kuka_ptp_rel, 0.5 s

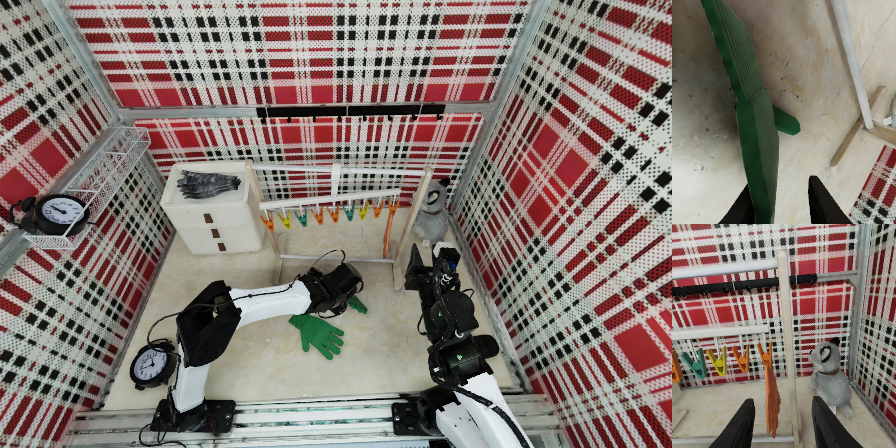R joints 19 34 31 10 18 3, 285 -265 341, 99 0 11, 1 -100 -10, 41. L joints -55 116 81 -20 -15 -101, 323 -90 67, 52 -31 -80, 59 -54 60, 32. Camera -122 -62 885, 67 1 -75, 1 -100 0

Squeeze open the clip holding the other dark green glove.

R: GRIP(42.0)
L: PTP_REL {A1 -0.89, A2 -9.37, A3 -7.14, A4 0.83, A5 0.07, A6 0.02}
L: GRIP(32.3)
